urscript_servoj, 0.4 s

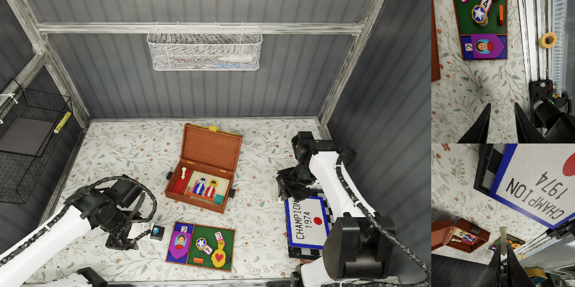R joints -1 85 73 -77 -12 68, 252 -269 153, 0 22 -98, -93 -36 -8, 12. L joints -34 63 53 -75 11 66, 127 181 133, -4 -20 -98, -99 17 1, 39. Camera -122 -49 882, 63 -1 -77, -2 -100 0
servoj([-0.0213, 1.4910, 1.2735, -1.3491, -0.2159, 1.1873]) # right
rq_move(222) # right
servoj([-0.5853, 1.1080, 0.9250, -1.3028, 0.1877, 1.1467]) # left
rq_move(150) # left

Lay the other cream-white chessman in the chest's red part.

servoj([0.2851, 1.5455, 1.3356, -1.2220, -0.0625, 1.3332]) # right
rq_move(231) # right
rq_move(152) # left
